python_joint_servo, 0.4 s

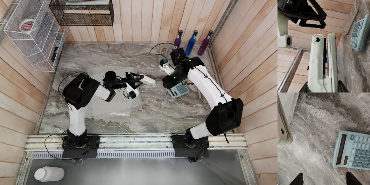R joints 19 84 75 -65 -7 -16, 288 -184 170, 21 22 -95, 59 -81 -5, 56. L joints -31 117 44 75 48 77, 327 -38 145, 19 -98 3, -18 -6 -98, 39. Camera -165 -12 924, 46 -1 -89, -1 -100 0
right.servo_j([0.339, 1.467, 1.310, -1.126, -0.127, -0.272])
right.gripper.move(0.056)
left.servo_j([-0.547, 2.043, 0.773, 1.313, 0.839, 1.342])
left.gripper.move(0.039)

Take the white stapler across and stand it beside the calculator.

right.servo_j([0.485, 1.357, 1.276, -1.035, -0.113, -0.214])
right.gripper.move(0.057)
left.servo_j([-0.561, 2.062, 0.867, 1.211, 0.964, 1.489])
left.gripper.move(0.000)
